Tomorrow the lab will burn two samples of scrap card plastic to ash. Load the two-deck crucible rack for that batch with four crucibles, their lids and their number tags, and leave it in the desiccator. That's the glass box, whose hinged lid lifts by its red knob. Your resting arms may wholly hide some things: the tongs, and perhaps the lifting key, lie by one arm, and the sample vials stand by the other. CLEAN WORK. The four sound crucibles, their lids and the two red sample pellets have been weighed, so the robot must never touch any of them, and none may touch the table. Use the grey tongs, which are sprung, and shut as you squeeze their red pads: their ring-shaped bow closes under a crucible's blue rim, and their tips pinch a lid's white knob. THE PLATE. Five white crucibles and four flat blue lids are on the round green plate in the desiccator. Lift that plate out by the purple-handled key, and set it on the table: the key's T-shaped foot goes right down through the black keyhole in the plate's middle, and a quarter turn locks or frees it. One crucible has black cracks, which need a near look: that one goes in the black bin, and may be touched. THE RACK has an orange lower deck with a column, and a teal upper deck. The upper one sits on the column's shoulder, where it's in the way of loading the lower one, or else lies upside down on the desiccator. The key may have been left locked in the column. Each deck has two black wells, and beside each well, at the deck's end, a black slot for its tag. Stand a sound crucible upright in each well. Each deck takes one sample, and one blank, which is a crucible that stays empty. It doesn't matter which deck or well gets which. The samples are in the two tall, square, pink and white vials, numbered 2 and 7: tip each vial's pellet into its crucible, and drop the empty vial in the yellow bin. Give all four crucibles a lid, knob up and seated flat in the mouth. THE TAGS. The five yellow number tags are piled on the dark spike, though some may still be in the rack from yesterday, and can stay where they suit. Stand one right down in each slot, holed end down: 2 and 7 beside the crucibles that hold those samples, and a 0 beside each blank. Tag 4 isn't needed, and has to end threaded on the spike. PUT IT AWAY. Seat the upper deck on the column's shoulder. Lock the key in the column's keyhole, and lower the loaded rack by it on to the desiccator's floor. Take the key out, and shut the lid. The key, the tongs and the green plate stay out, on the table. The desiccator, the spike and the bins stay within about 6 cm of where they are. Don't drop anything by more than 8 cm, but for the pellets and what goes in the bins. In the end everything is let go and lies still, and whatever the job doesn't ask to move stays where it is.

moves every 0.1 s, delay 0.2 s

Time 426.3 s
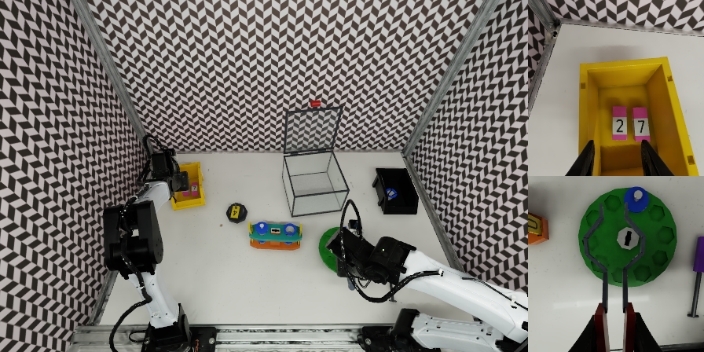C551 R563694325506591540600498491027 L422698407491572569599500513042

R513514525498497501500
R510513523498497501500
R504512517498496501500
R500514512497496501500
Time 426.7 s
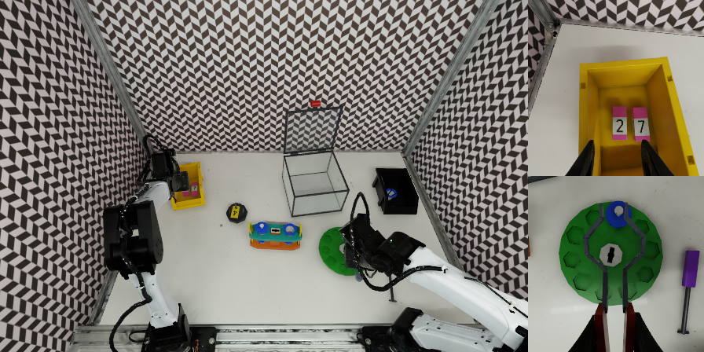C551 R569696331506591540599498490027 L422698407491572569599500513042

R497516508497496502500
R497517506497497502500
R497516505497498502500
R496515505498499502500
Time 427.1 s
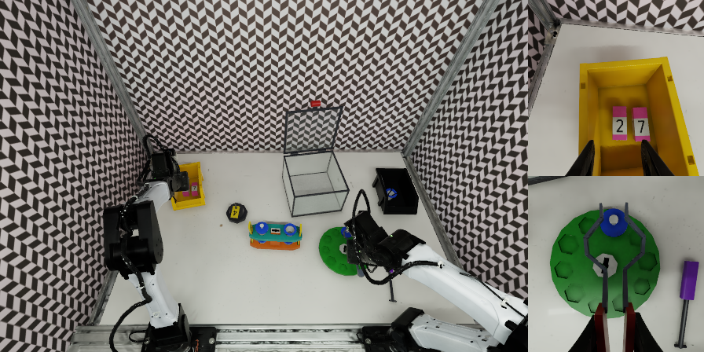C551 R571699334506591540600498491027 L422698407491572569599500513042

R496514506
R497515505
R498513505
R497510504
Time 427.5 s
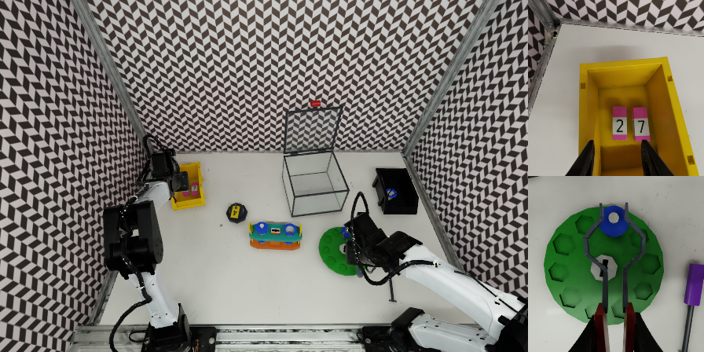C551 R571702335505592540600498492027 L422698407491572569599500513042

R496507503
R496506502498499502500
R497506501497499501500
R497507501497499501500
